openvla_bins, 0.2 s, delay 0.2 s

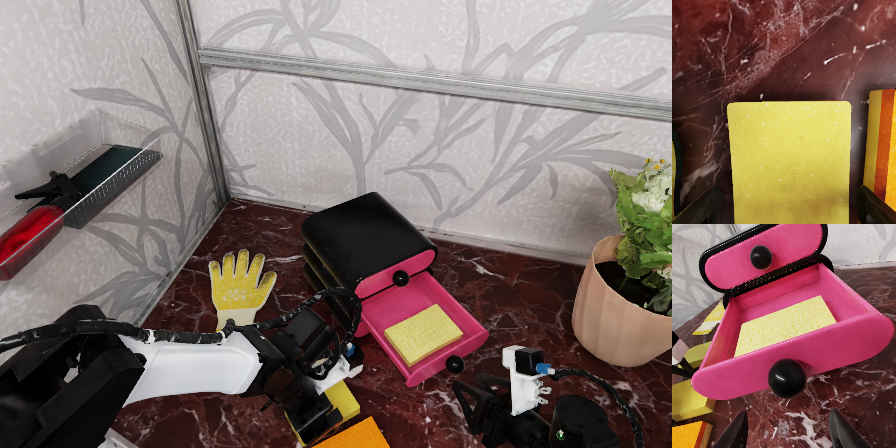R 216 257 713, -51 -35 79, 84 -3 54, 52. L -30 312 759, 32 58 75, 51 56 -65, 84. Camera 760, 0 -75 -66

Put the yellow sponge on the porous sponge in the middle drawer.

128 128 128 128 128 128 143 128 128 128 128 128 128 231
